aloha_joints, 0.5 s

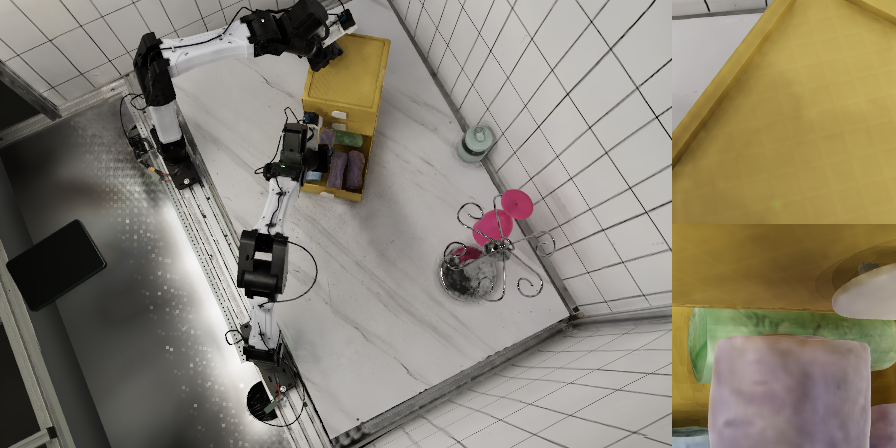R joints 53 123 90 -19 22 -9, 368 100 82, 63 25 -73, 68 -62 38, 31. L joints -5 101 93 -39 0 0, 487 264 236, 69 -6 -73, -9 -100 0, 0. Camera 163 -364 1391, 10 20 -97, 89 -45 0
[-0.090, 1.756, 1.618, -0.675, -0.003, 0.002, 0.00, 0.928, 2.149, 1.569, -0.336, 0.382, -0.152, 0.33]

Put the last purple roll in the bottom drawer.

[-0.096, 1.765, 1.618, -0.701, -0.017, -0.005, 0.00, 0.924, 2.170, 1.558, -0.319, 0.400, -0.160, 0.15]
